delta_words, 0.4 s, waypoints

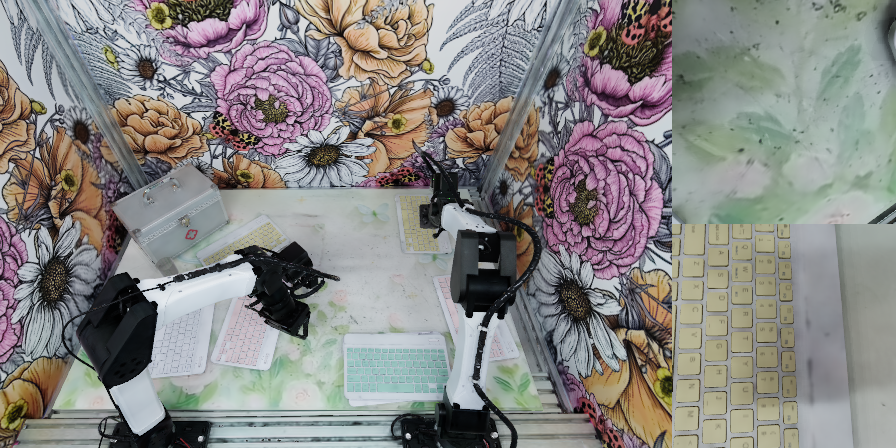R 289 800 705, 12 79 60, 99 -11 -6, 39. L -94 796 351, 27 95 -16, 81 -31 -50, 41. Camera 877, 0 76 65, 100 0 0

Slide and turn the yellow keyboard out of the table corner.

R right 2 down 9 away 87 tipaway 10 cw 2 tipright 6 open 1 L left 24 up 2 away 1 tipnear 2 cw 7 tipright 1 close 1
